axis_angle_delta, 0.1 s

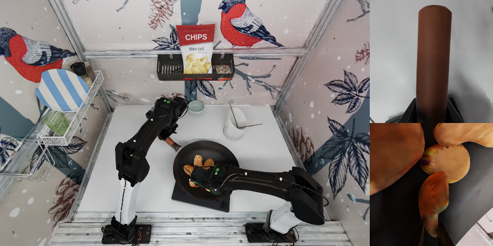R 226 -117 115, 62 -32 -72, 79 25 56, 16. L 391 162 182, 19 29 -94, 80 -60 -2, 31. Camera -119 51 884, 64 0 -77, -1 -100 -1

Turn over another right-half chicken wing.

right position: -1.1 0.2 0.1; rotation: 0.72 -0.02 0.69 0.8; gripper: 2.9
left position: 0.0 0.0 0.0; gripper: 2.5
